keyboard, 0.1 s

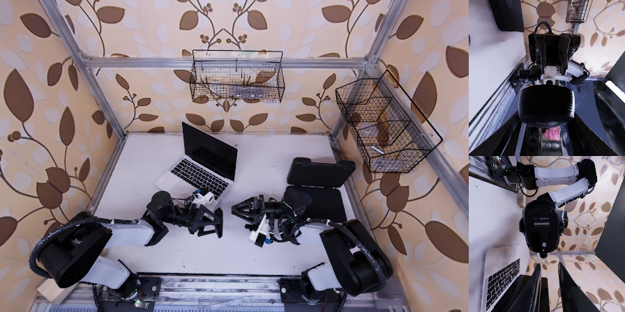R -2 687 329, -100 -4 -2, 4 -100 -1, 22. L -60 697 285, 97 1 -22, 2 -100 2, 57. Camera 888, -1 77 63, 100 1 0

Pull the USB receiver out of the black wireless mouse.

R> a3 x1 L> x41
